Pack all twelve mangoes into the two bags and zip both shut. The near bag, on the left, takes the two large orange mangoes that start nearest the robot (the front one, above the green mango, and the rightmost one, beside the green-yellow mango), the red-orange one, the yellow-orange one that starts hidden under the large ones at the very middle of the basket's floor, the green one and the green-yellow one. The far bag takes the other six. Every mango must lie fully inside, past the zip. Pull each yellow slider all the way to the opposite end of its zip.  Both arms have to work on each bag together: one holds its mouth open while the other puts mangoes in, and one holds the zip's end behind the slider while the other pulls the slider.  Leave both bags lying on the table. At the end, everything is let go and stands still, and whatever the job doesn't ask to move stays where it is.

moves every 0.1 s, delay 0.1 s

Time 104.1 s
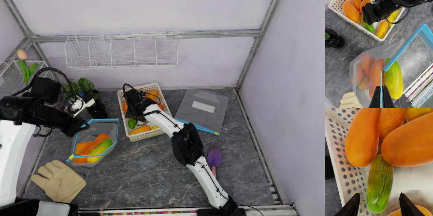C551 R462701399472583548593535494062 L430642343534587535577495436001

R500497499
R500500497498501500500
R499502496495503499500
R499504496494504499500
R497509498494504499500
R498528499493503497500
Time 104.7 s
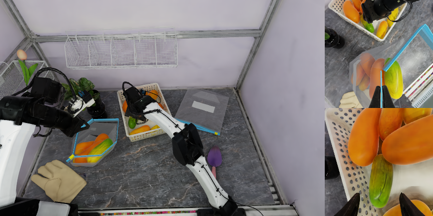C551 R462695399472583548593537491062 L430642343534587535577495436001

R499543501492502495500
R498547504493502495500
R496543507495501497500
R497533507497500498500
R497527506
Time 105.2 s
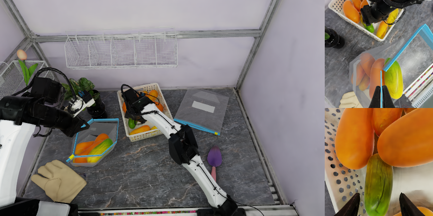C551 R461706400476587544594532487062 L430642343534587535577495436001

R498520504
R498516503
R504515501
R510516500
R509514501
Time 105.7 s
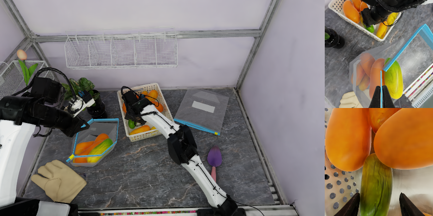C551 R461710400475587543594533487062 L430642343534587535577495436001

R507508503
R502511504
R498513503
R496515504
R494516504
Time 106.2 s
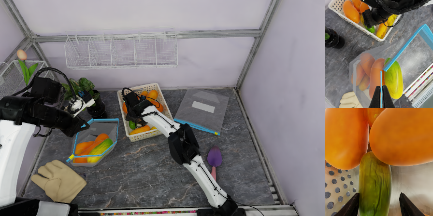C551 R461709399475587543593533487062 L430642343534587535577495436001

R495521505
R497526504497501498500
R500526503497501497495
R500523501497501497495
R501519500498500498493
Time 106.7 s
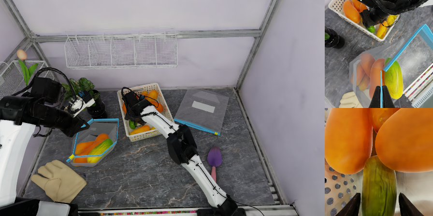C551 R460710401475587543593533487057 L430642343534587535577495436001

R500516501498500498493
R500516501499500498493
R500516500498500498493
R500516501498501498493
R500515501499501499493
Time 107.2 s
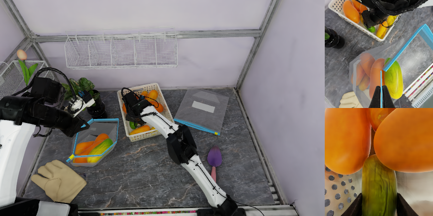C551 R460711401475587543593533487049 L430642343534587535577495436001

R501514499499500498493
R502514498498500498495
R503514497498500498495
R503513497497500498506
R503514497497500498500
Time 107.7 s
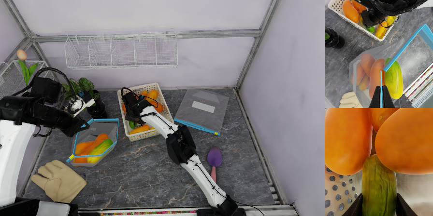C551 R459711402474586544593534487048 L430642343534587535577495436001

R503513496497500498500
R503514496497500498500
R503513496497500498500
R503513496497500498500
R503513496497500498500
R503513496497500498500
R503513496497500498500
R503513496497500498500
R503513496497500498500
R503513495497500498500
R503513496497500498500
R503507496497500498500
R503500495497500498500
R501492493498500498500
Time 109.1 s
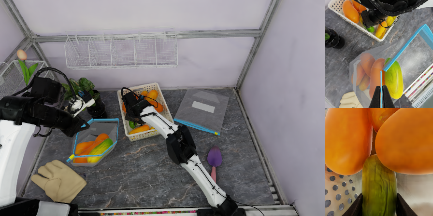C551 R459711402474586544593534487048 L430642343534587535577495436001

R500484490499500499500
R501462491503500502500
R503440493508500506500
R502418492511500509500
R499397495516499512500
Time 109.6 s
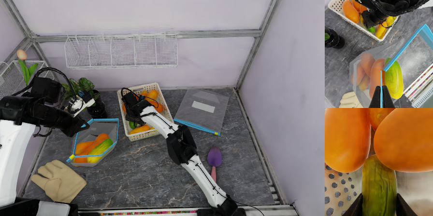C551 R461709399476587543594533487048 L430642343534587535577495436001

R495391496519491511500
R495395490521483508500
R498406481521473502500
R499417473520466497500
R501420470520461496500
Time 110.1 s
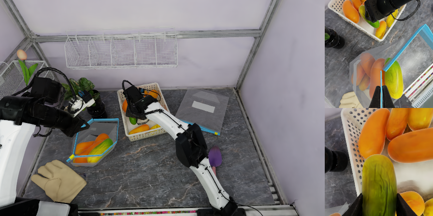C551 R463689394467581548594533508048 L430642343534587535577495436001

R503421468521458495500
R507420466522457496500
R510419464523457496500
R513420462523457496500
R516422462524457496500
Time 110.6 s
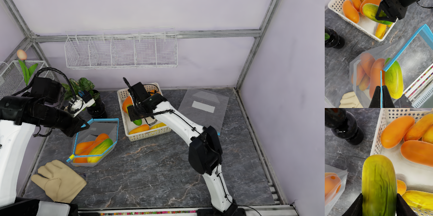C551 R466674381455579541581517556048 L430642343534587535577495436001

R519426461524457496500
R520430460524458496500
R519432459524458497500
R517434457524457498500
R514436455525457499500
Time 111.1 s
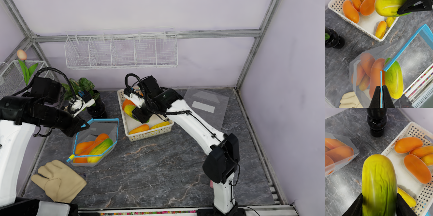C551 R472659370444576533546495589048 L430642343534587535577495436001

R512437454526458499500
R507437454527458501500
R504435454528458503500
R497435453529458504500
R492437452529458505500
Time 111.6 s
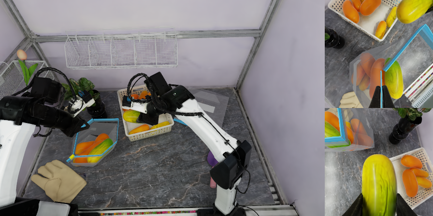C551 R475649359437575522501472596048 L430642343534587535577495436001

R484441451530458506500
R479445449530458507500
R471452451529460508500
R459453449528458509500 L501503502
R448456448526458511500 L502506504
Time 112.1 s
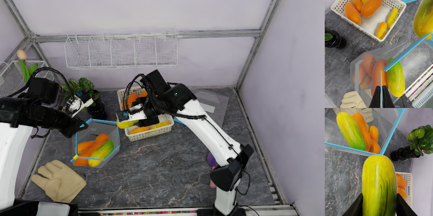C551 R470641351434573518463448577048 L429639341533586539577499436001

R438460446523458513500 L504510506496501499500
R446464449515465515500 L508515505494502498500
R455462451508471517500 L511516505492502496500
R462456451503475520500 L515514506493502493500
R465450451502477522500 L516514508493502493500
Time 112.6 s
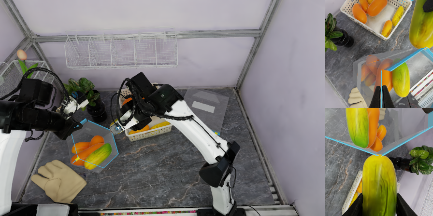C551 R463644350438577518444441558048 L426638340528586542578505437001

R466449450500478523500 L516513508493502493500
R466449450500478523500 L515514508493502493500
R466449450500478523500 L515514508493502493500
R466449450500478523500 L515514508493502493500
R466449451499479523500 L515514508493501493500
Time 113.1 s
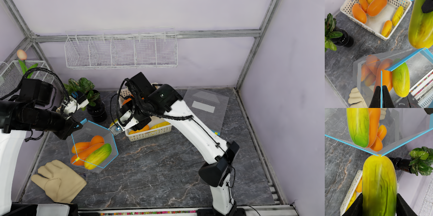C551 R463644350438577518443441557048 L426638340528586542578505437001

R466449450499479523500 L515513508493501493500
R466449450499479523500 L515514508493501493500
R467449451499479523500 L515513508493501493500
R467449451499479523500 L515513508493501493500
R500500500500500500500 L515513508493501493500
L515514508493501493500
R498497497 L515513508494501493500
R496489490499497504500 L512513508494501495500
R493481482499494507500 L508511509496500497500
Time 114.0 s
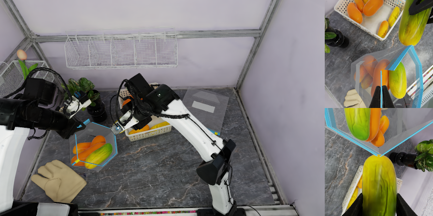C551 R465650355445580522442444559048 L429640341532587537577499436001

R491478478499493509500 L505508509498500498500
R490478477498492509500 L505508508498500498500
R490478477498492509500 L505508508
R491478478498492509500 L504507508
R490478479498493509500 L504507508
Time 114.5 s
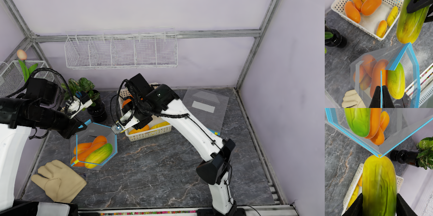C551 R465650355446581522442444559048 L429640341533587537576498436001

R490479480498493509500 L504507508
R489481483499493509500 L503507508
R489484488499494509500 L503507509
R489486492498495509500 L503508509
R488489493498495508500 L503508509
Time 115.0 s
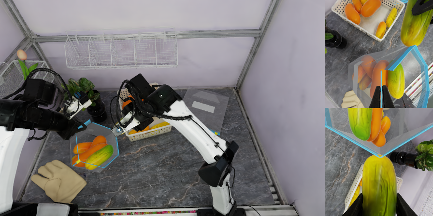C551 R466647351445580522441444558048 L429639340534586538576498435001

R487491494498495508500 L503508509
R487492495498495508500 L503508509
R487492495498495508500 L503508509
R489496497498496505500 L503508509
R495503501499499501500 L503508509
R498506503499500499500 L503508509
R498506503 L503508509
R498505503 L503508509
R498506503 L503508509
R497506503 L503508509
R497506503 L503508509
R498506503 L503508509
R498505503 L503508509
R498505502 L503508509
R498505502 L503508509
R497505502 L503508509
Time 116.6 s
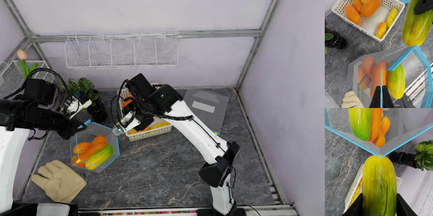C551 R466646351445580522441444558048 L429639340534586538576498435001

R498505502 L502508509
R498505502 L503508509
R499503501 L503508509
R499502501 L502508509
L502508509
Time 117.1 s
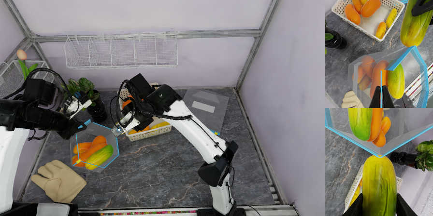C551 R466647351445581522441444558048 L429639340534586538576498435001

L502508509
L502508509
L502508509
L502508509
R508500508500499501500 L502508509
R516500515500499502500 L502508509
R523499522500498503500 L502508509
R530498526 L501508508
R532491521502498503500 L500507507
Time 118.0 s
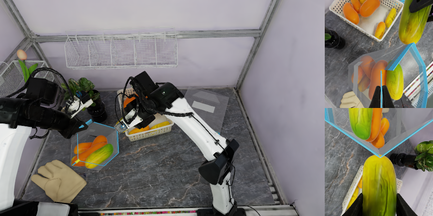C551 R468648356440578518442442558048 L430641342536587535576495435001

R532488514502496503500 L499503505
R528480499501493506500 L498499504
R525470489501491509500 L497498501
R518465478501492509500 L496499498
R511460471502493509500 L497499497
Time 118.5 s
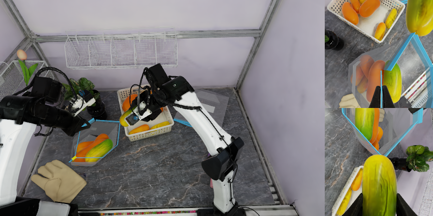C551 R470642357427568506444435552048 L431642344535586536577495436001

R503463469503497506500 L498499495
R499470473504501502500 L498500494
R495480481503506498500 L498500494
R494485489503509496500 L498500494
R494491498504512495500 L498500494
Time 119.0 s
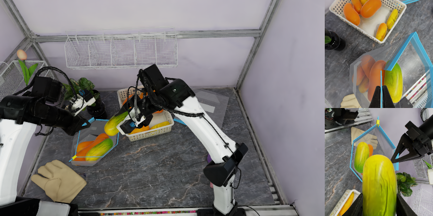C551 R460629338418557491445428543048 L431642344535586536577496436001

R493500506504515493500 L498500494
R491511513503517490500 L498500494
R489515518504518489500 L498499494
R498514526505519489500 L498499495
R508513531505519490500 L499499497
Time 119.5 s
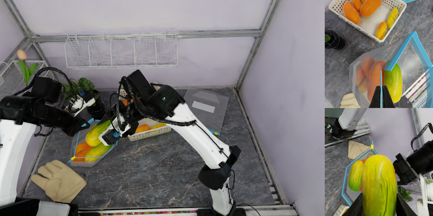C551 R449627328418555486445428541048 L430642343534587535577495436001

R516511535506519491500
R519509536506519491500
R519510535507518491500
R519510534506518491500
R518510531506517491500
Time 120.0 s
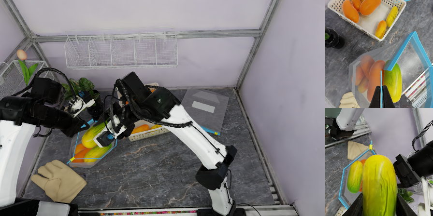C551 R449627330418556490446428544048 L430642343534587535577495436001

R516509525506514492500
R513507518506511493500
R510503512505508495500
R508499509505506497500
R505498507504505498500
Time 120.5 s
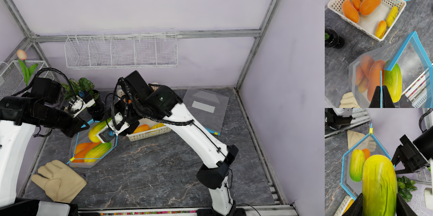C551 R452630335421561499445431547048 L430642343534587535577496436001

R503499506503503499500
R501500504
hold
hold
R498499499
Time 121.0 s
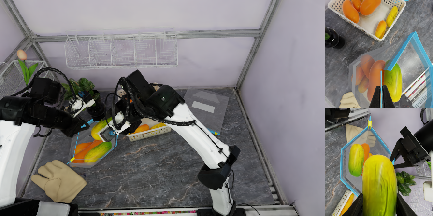C551 R454630336422563503446430547048 L430642343534587535577496436001

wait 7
R495507496503506498500
R491515492505512496500
R489522491507518493500
R487519492510521494500
R484518505510521497500
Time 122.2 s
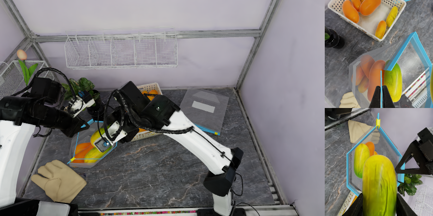C551 R451637330428568513445432549048 L430642343534587535577496436001

R483522516508519498500
R478524523506514500500
R474526527504510501500
R468533526502507500500
R465541524501504499500
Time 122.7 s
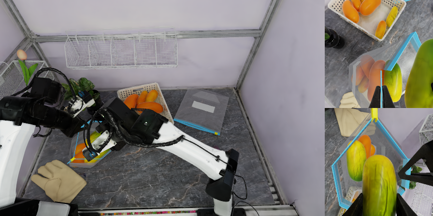C551 R443644334431567527451429550048 L430642343534587535577496436001

R471537520500503499500
R478527516
R487516511501503500514
R492511509501503500513
R495510507500502499508
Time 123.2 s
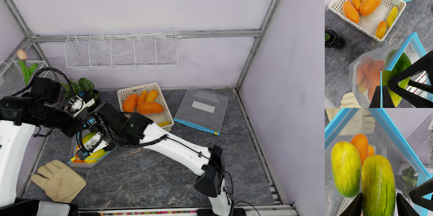C551 R437651338431567528451429551060 L430642343534587535577496436001

R495512506
R496512506
R496512506
R503504502
R512493499
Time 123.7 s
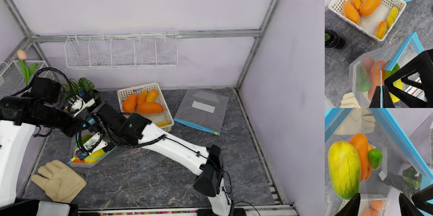C551 R436654338432568528451430551060 L430642343534587535577496436001

R521480493
R529472488
R538461482
R543454478
R547452475
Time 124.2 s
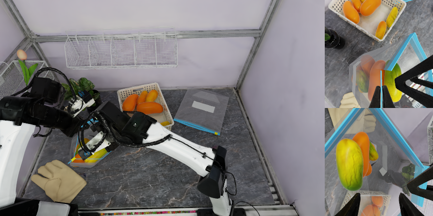C551 R443646336432568529451429551060 L430642343534587535577496436001

R548453474
R536466479
R525481485
R515494490
R510500493
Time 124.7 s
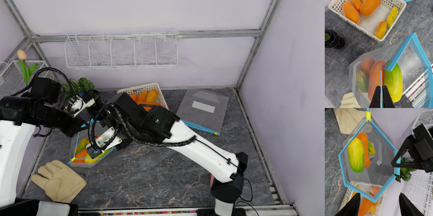C551 R453634331432567530453429551060 L430642343534587535577496436001

R509499494
R507497494
R506496495
R506495496
R504494497
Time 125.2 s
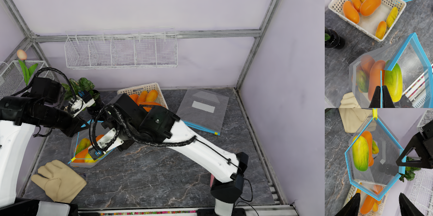C551 R454635330434569529451430552060 L430642343534587535577496436001

R503495498
hold
R499502500
R498503500
R498503500
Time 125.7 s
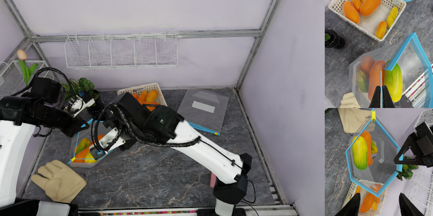C551 R455633330433568530452429552060 L430642343534587535577496436001

R498503500
R498503500
R498503500
R499503501
R499503501
R499502501
R499501501
hold
R505501504491507503495
R511500507481514505495
R516501508473518507493
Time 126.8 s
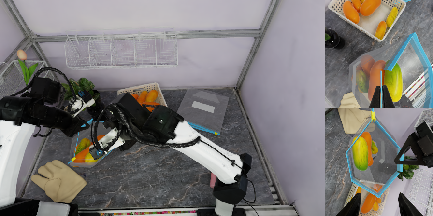C551 R456634330433568529455432558056 L430642343534587535577496436001

R520501509468521508495
R520504506466522509493
R519506502465522510494
R519509499465521510493
R522509497465522510494
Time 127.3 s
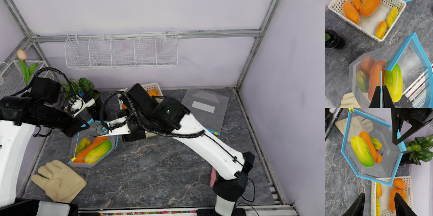C551 R463637336435573522482457589045 L430642343534587535577496436001

R523507495466522510493
R522504494466523511494
R521505494467523512493
R519507495467523512494
R518508496467523512495 L510506503501495502500
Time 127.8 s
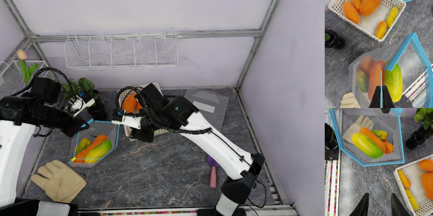C551 R473645336436576512515497599033 L430642343534587535577496436001

R516506496468523512500 L520512505502491504500
R515506496468523512500 L527518508503487506500
R515506494469523512500 L524518512504483508500
R515506494469523512500 L520516517506479508500
R515506494469522512500 L519516520507477508500
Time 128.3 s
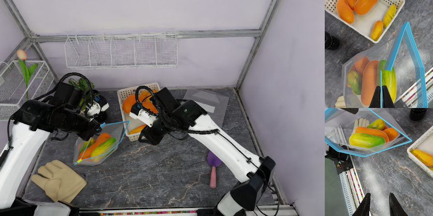C551 R481654335434575504545536582031 L443648342527589537579501439001

R514505494469522512500 L520519521507477509500
R513505494469522512500 L520521522507477509500
R513505492469522511500 L520522522507477510500
R513504492469522511500 L519521521507476510500
R513503492469522511500 L519520520508477510500
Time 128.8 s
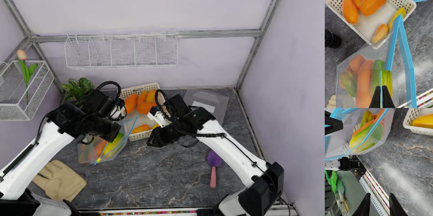C551 R489661334429570497562565543031 L456656346512589543588511454001

R513502492469521511500 L519517519509477509500
R512501492468521511500 L518513519510477509500
R512500491468521511500 L519510519511478509500
R507495493477514509500 L518511518510478509500
R502491495487507507500 L515513515509479511500
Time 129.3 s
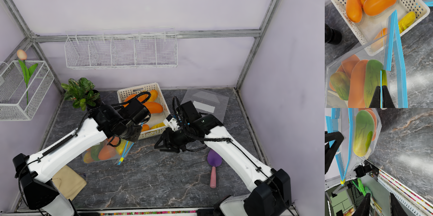C551 R495667332423563493564577495031 L470664351496588548594520472001

R498488497495502506500 L503509510507483510500
R498489497498500505500 L492503506506488509500
R499490498500500504500 L485497504506492507500
R499491498501499504500 L486494503505494506500
R499492499501499504500 L487495503504496506500
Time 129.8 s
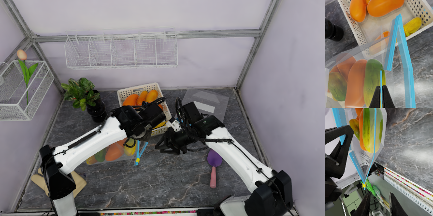C551 R494665331421561491561578490031 L474668353487586549596524484001

R500494500501499503500 L487495502504497506500
R500497500 L489497502503497506500
L492498501502498504500
L495499500501499503500
L498500500
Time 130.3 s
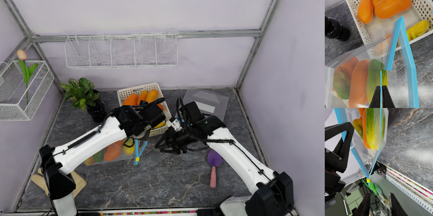C551 R494664331419559491559580490031 L471666354481583552595529488001

hold
hold
hold
hold
R489502494501500506500
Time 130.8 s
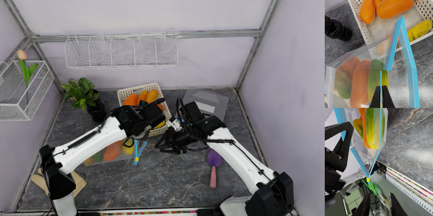C551 R494664331419559491559580490031 L470666354480583552595530488001

R478503489501500512500
R470506484500501517500
R464503484499501520500
R472497495500502517500
R474492500501502516500
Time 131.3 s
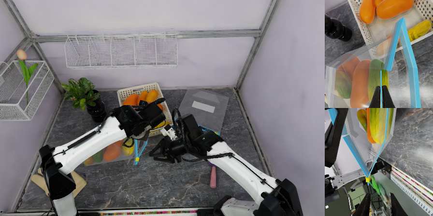C551 R486669323412546490547588491031 L470666354481583552595530488001

R475490501501502515500
R476495497501502514500
R482496497500501510500
R485495501500502507500
R486495504501503505500
